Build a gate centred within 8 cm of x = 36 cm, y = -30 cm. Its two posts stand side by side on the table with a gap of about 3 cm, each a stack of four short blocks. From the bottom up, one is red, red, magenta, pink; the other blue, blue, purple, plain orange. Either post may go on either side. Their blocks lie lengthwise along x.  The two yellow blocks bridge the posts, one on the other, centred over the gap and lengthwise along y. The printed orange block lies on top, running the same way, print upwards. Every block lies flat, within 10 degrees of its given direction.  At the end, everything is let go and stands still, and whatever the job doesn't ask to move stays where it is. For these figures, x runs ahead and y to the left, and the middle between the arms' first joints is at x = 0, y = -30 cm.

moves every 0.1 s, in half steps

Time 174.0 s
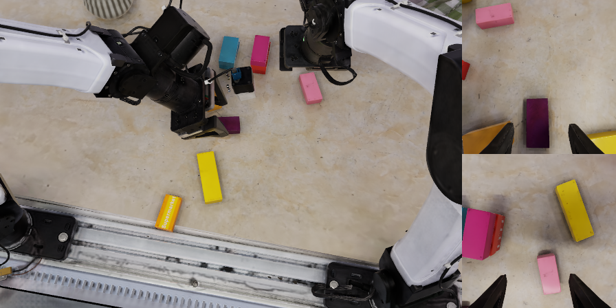C566 R532668365498592539600500504064 L496672338559580505503503400054

R529532470508462501500 L503524508501494504500
R522524476508466501500 L503522508501496504500
R507518493507476503500 L503524506501496504500
R492512503505482503500 L501522506499496506500
R487516504503486504500 L501522506499496506500
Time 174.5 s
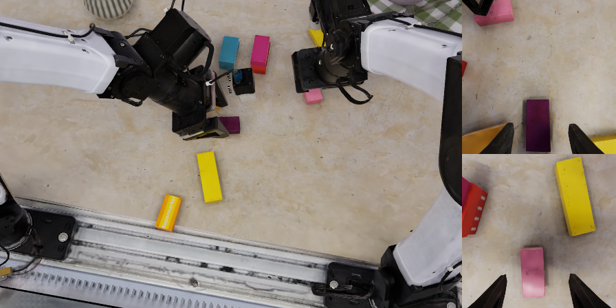C566 R537675361495592538599499515064 L496674338559581504504503400054

R489526498496490503500 L501520506501496506500
R491530494494492501500 L503518506
R492526491494492501500 L503514506
R493520493494492503500 L503514506
R493520493494494503500 L503514508
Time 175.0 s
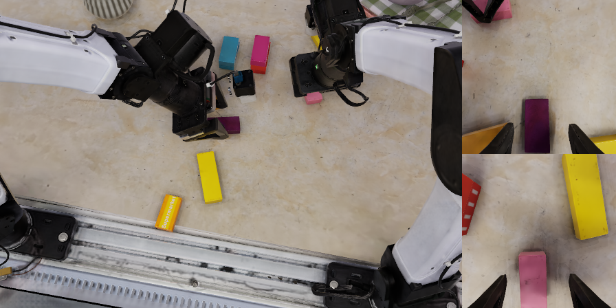C566 R537679361495593536598499517064 L496675338558581504504503400054

R493520493494494503500 L503514508
R491520495494494503500 L503510506
R491512497496494503500 L503502506
R489504498498494502500 L503496506
R490498500501494504500 L503496506
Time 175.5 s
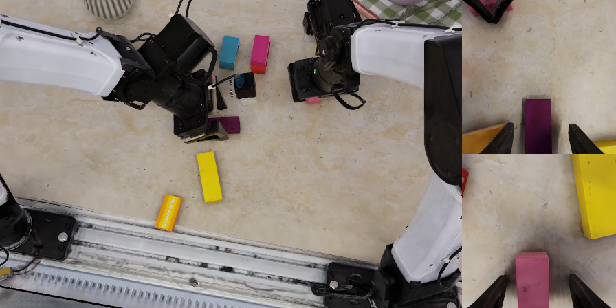C566 R537683360496594532598498517064 L496677338556583506505503400054

R490494502503494504500 L503496504
R492494501501494504500 L502498502
R490494502501494504500
R492496501
R494496499
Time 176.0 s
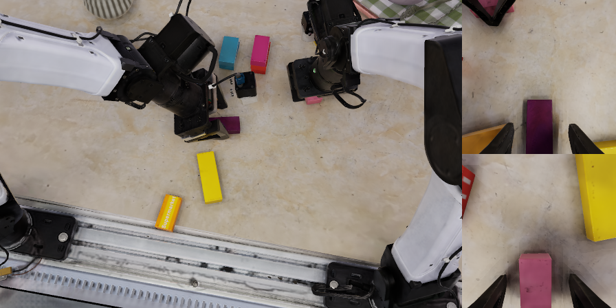C566 R536683361494594533598499519064 L496677339557582506505504400054

R498496498
R498498500
hold
hold
hold
L502506500496500501500
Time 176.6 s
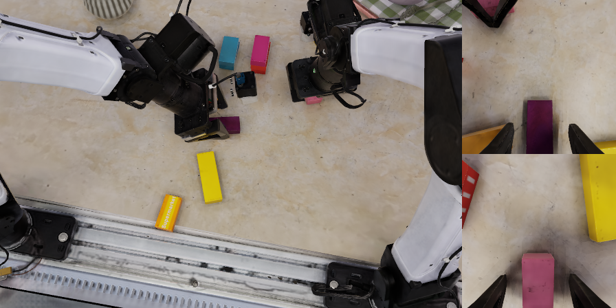C566 R536683361493594532598500520064 L496677339557582506505504400054

L502512500
L502518498494500503500
L501514496
L501512496496502503500
L501512496496502503500
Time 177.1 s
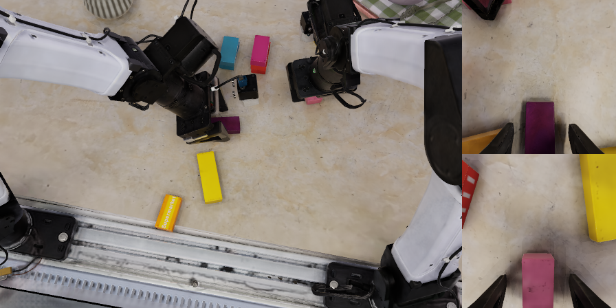C566 R536683361493594532598500520064 L496679339555583505506502400054

L501514496
L499510496
L499504496
hold
hold
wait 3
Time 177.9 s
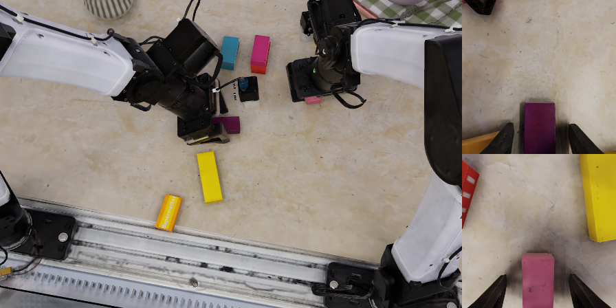C566 R536683361493594532598500520064 L496681339554584504505501400054

L499500496498500500464
L500500498498500500464
L500500498498500500480
L500500498498500500490
L500500498500500500490
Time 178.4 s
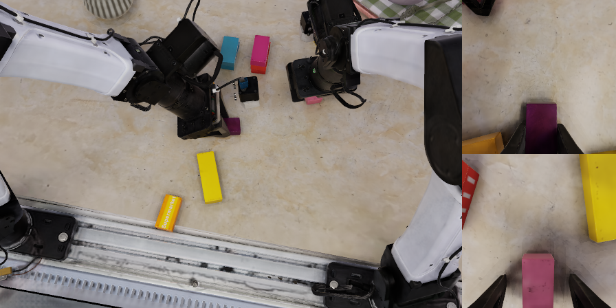C566 R536683361493594532598500520064 L497681339554584503505500400028

L500500500500500502490
hold
hold
L498486500504500497490
L498470500505500493490
L498436500512500486490
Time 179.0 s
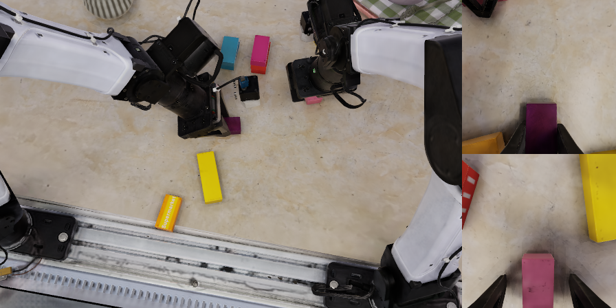C566 R536683361493594532598500520064 L497680339555583504505501400028

L500406500517500479490
L498408511513482481490
L498428523506466489490
L493462538499452496490
L493476550496442501490
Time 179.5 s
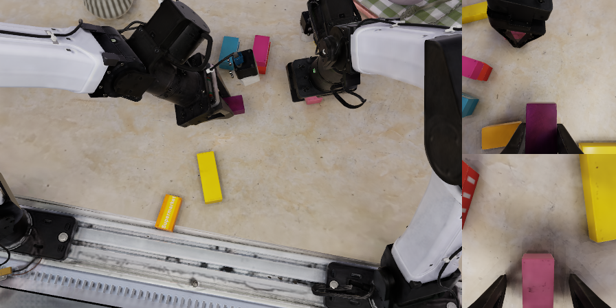C566 R536683361493594532598500520064 L497666342561578515518505402028

L495474564498438498490
L500470571497436496490
L499478571497436496490
L495488572496434499490
L492496570494434501490
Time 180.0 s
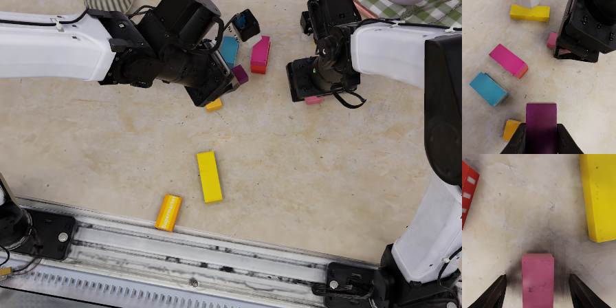C566 R536683361493594532598500520064 L499662353554577533551501414028

L490496571494434501490
L490496571496434499490
L488498569496434501490
L486500570496434501490
L484502570494432501490
